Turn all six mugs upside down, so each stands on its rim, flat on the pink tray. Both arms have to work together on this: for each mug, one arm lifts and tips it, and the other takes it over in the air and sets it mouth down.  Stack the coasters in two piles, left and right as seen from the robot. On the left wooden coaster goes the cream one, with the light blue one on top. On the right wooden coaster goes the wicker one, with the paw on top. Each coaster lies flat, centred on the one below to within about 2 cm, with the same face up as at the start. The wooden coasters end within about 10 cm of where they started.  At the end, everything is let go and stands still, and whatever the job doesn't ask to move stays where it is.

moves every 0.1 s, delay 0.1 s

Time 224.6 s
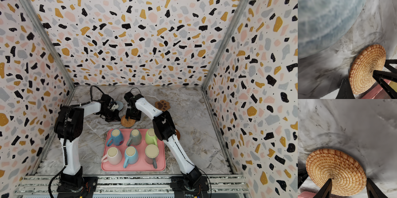C549 R473718385478598501597522493056 L452719385553585507585447499000

R487498501 L498510495497501503500
R487498501 L498510495497501503500
R488498500502499503500 L498510495498501503500
R488498501502499503500 L498510495498500503500
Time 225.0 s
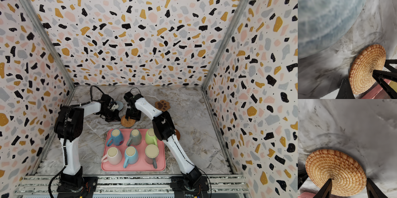C549 R473718385479598501598521492056 L452719385553585507585447499000

R488498501502499504500 L498510495497501503500
R489498501501498504500 L498510495497501503500
R489498501501498504500 L498510495498501503500
R489498501501498504500 L498510495498501503500
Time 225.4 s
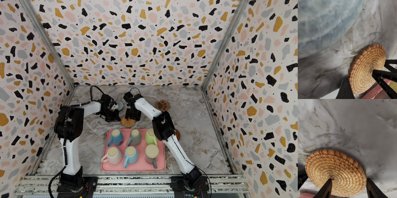C549 R472718385480598502598520492056 L452719385553585507585447499000

R490498501501498504500 L498510495497501503500
R490498500501498504500 L498510495498501503500
R490498501501498504500 L498510495498501503500
R490498501501498504500 L498510495497501503500
R490498500501499504500 L498510495497501503500
